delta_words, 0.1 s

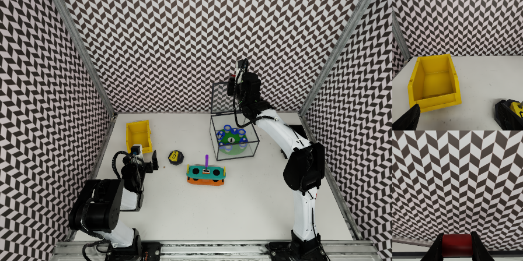R 163 532 731, -13 12 98, 99 -1 13, 30. L -242 757 490, 1 16 99, 100 -1 -1, 94. Camera 886, -1 77 63, 100 1 0

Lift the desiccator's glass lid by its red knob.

R left 4 away 1 ccw 1 close 6 L right 0
